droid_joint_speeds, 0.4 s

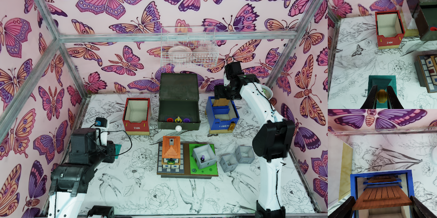R joints 9 128 129 -60 6 9, 548 -233 192, 51 -1 -86, -3 -100 -1, 79. L joints -4 44 58 -56 2 3, 233 281 274, 74 -9 -66, -13 -99 -1, 13. Camera -123 71 906, 64 0 -77, -1 -100 -1

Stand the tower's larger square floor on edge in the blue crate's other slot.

[0.01, -0.03, -0.09, 0.08, 0.02, 0.01, 0.27, 0.00, 0.00, 0.00, 0.00, 0.00, 0.00, 0.93]
